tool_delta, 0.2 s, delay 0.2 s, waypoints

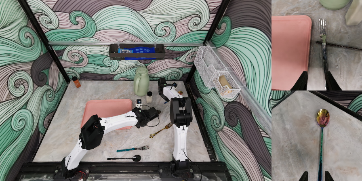R 276 831 630, 44 83 35, 62 1 -79, 32. L 19 786 443, -13 74 65, 99 9 10, 32. Camera 877, 1 76 65, 100 -1 0

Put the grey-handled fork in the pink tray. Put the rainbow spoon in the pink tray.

R537510497493514503501 L497519521499503490501
